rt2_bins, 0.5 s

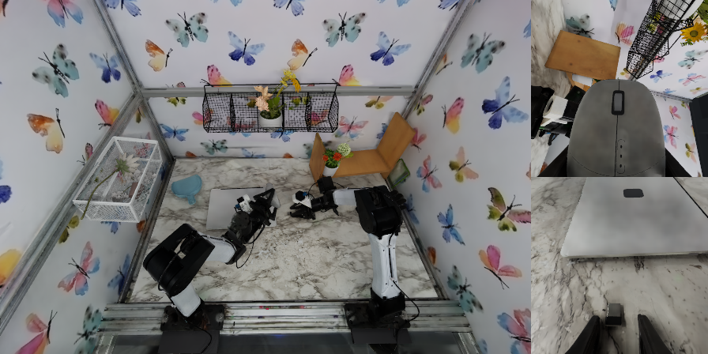R 406 -64 13, 0 87 -49, 100 -1 -1, 34. L 352 32 203, 80 -60 6, 11 23 97, 62. Camera -119 65 884, 64 -1 -77, -1 -100 0

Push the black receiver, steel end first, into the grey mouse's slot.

0 128 128 129 128 128 128 255 128 128 128 128 128 128 114
